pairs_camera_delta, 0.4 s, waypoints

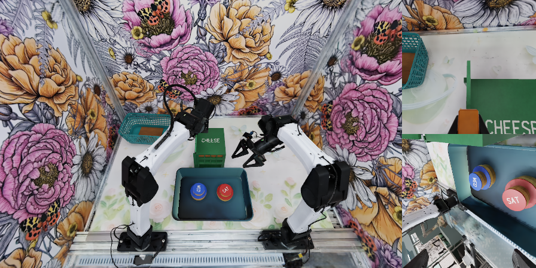R 165 112 749, -74 58 35, 67 56 50, 82. L -21 -44 844, -3 -6 100, 100 4 3, 16. Camera 886, -2 -64 -77

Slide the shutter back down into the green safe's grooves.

R: position x=+0 y=+0 z=+0 rotation rx=+0.0 ry=+0.0 rz=-0.1 grip=+1 | L: position x=+4 y=+5 z=-2 rotation rx=+8.4 ry=+3.1 rz=-1.3 grip=-16
